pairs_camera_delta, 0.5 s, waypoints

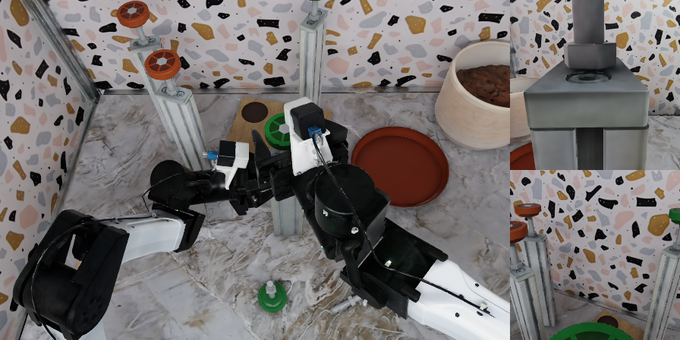R 43 -58 585, -35 -76 55, 93 -34 12, 77. L 49 10 698, 97 -14 -20, 2 87 -50, 30. Camera 853, -8 -51 -85

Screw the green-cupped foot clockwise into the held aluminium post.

R: position x=+0 y=+0 z=+2 rotation rx=-0.2 ry=+0.2 rz=-0.1 grip=-16 | L: position x=-2 y=-2 z=+1 rotation rx=-0.6 ry=-0.4 rz=-0.2 grip=-30
